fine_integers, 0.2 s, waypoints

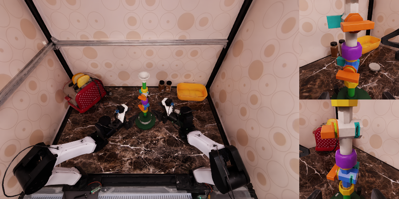R 344 -104 237, 63 78 -6, 78 -63 -1, 57. L 317 37 227, 74 -67 -6, -67 -74 1, 58. Camera -131 -52 878, 64 -1 -77, -1 -100 1
34413,-10426,23688,-17466,-8279,-16444,5720,31710,3730,22690,18487,-7075,17439,5827

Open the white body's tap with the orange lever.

34410,-10443,23739,-17497,-8245,-16530,5850,31450,3884,25365,19797,-5701,18679,5880
